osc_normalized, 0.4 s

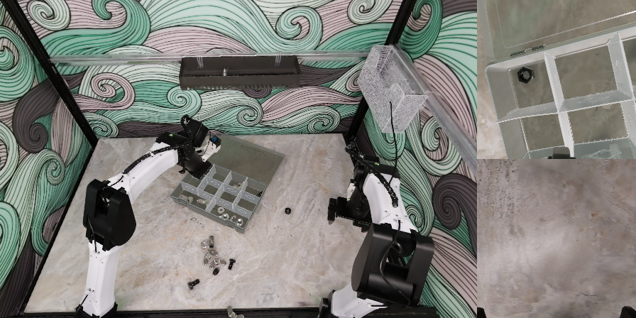R 247 -387 118, -1 1 -100, -30 -95 0, 93. L 465 63 119, 36 -14 -92, -65 -74 -14, 11. Camera -131 -66 881, 65 0 -76, -2 -100 -2

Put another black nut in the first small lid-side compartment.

[0.000, 0.000, 0.000, 0.000, 0.000, 0.000, -1.00, 0.265, 0.008, -0.037, -0.131, -0.063, 0.203, 1.00]
